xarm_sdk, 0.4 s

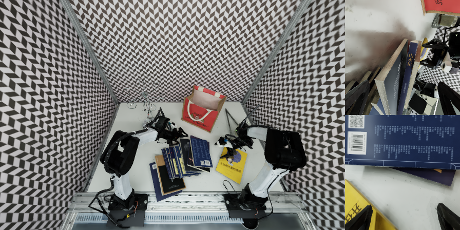R 270 -232 35, -9 72 -68, 99 10 -2, 86. L 328 9 83, 2 -83 -56, 13 -55 82, 92. Camera -42 64 796, 63 1 -78, 0 -100 -1
right.set_servo_cartesian([269.7, -232.4, 34.9, -178.1, -46.9, 94.5])
right.set_gripper_position(781)
left.set_servo_cartesian([328.3, 9.4, 82.9, 124.3, 5.5, 4.8])
left.set_gripper_position(839)

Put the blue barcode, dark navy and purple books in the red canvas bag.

right.set_servo_cartesian([273.2, -229.6, 31.6, -180.1, -46.9, 96.0])
right.set_gripper_position(775)
left.set_servo_cartesian([333.0, -31.7, 77.7, 124.1, 7.1, 0.8])
left.set_gripper_position(845)
